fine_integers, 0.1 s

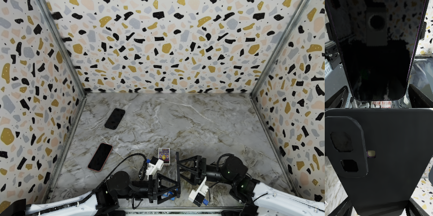R 130 -13 235, 17 99 -1, 1 1 100, 74. L 55 10 234, -1 -100 2, 1 2 100, 84. Camera -138 62 889, 65 -1 -76, 0 -100 1
12989,-1304,23458,1927,21506,21306,7372,5521,976,23449,15495,3,-118,8436

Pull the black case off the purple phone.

12990,-1303,23461,1901,21513,21284,4969,5521,1101,23220,15657,-2,-113,8440
